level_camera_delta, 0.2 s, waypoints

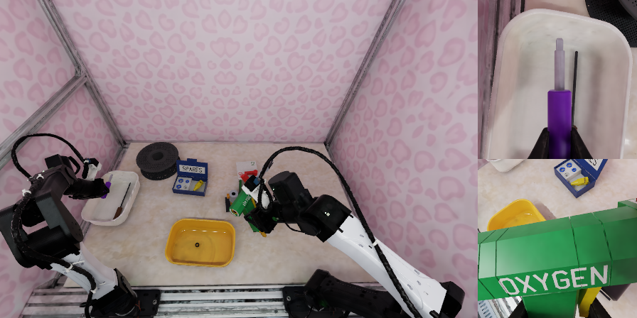R 60 584 299, -57 74 35, 63 13 77, 45. L -519 723 456, 9 89 45, 99 -14 8, 20. Camera 828, 2 75 66, 100 -3 0

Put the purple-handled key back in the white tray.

R500500500500500500455 L490499499499497502480
